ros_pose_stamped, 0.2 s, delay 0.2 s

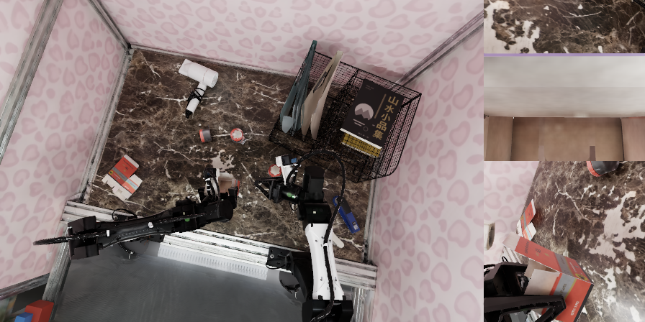R 253 -118 191, 16 88 -45, 38 -48 -79, 39. L 211 2 126, 58 -25 -77, 10 -92 38, 81. Camera 159 -73 1068, 17 4 -98, 20 -98 0
right_pose: {position: {x: 0.2525, y: -0.1175, z: 0.1909}, orientation: {x: -0.842, y: -0.125, z: -0.170, w: 0.497}}
right_gripper: {position: 0.0395}
left_pose: {position: {x: 0.2106, y: 0.0018, z: 0.1261}, orientation: {x: 0.936, y: 0.108, z: 0.291, w: 0.168}}
left_gripper: {position: 0.0813}

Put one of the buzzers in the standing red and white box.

right_pose: {position: {x: 0.2627, y: -0.1413, z: 0.1661}, orientation: {x: -0.882, y: -0.263, z: -0.146, w: 0.362}}
right_gripper: {position: 0.0543}
left_pose: {position: {x: 0.2071, y: -0.0252, z: 0.0844}, orientation: {x: 0.942, y: 0.117, z: 0.315, w: -0.016}}
left_gripper: {position: 0.0699}
